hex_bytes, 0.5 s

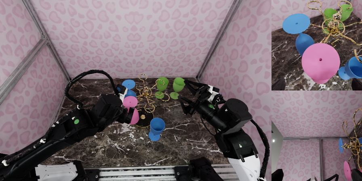R 202 424 350, -55 1 83, 0 100 -1, 93. L -52 516 336, 37 56 74, 90 -1 -44, 93. Camera 858, 0 77 64, 100 0 0

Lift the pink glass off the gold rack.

8008008008008008000008667C58357C37E8804000
